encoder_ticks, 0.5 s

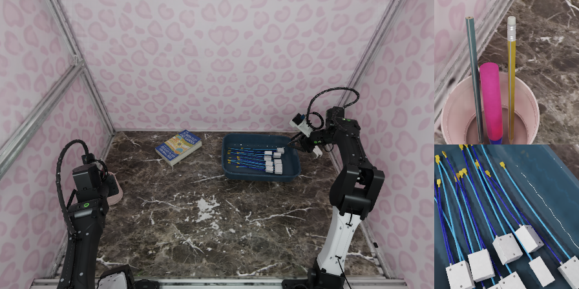R joints -14 124 119 -63 -42 -59, 509 -306 185, 41 61 -68, 82 -57 -2, 33. L joints 17 55 45 -25 -5 -3, 304 412 204, 74 32 -59, 39 -92 -1, 14. Camera -133 39 890, 66 -3 -75, -2 -100 3
1889,3459,3404,1326,1565,1372,33,2238,2675,2557,1767,1987,2019,14

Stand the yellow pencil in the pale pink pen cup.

1889,3459,3404,1326,1565,1372,32,2238,2671,2573,1744,1992,2014,15
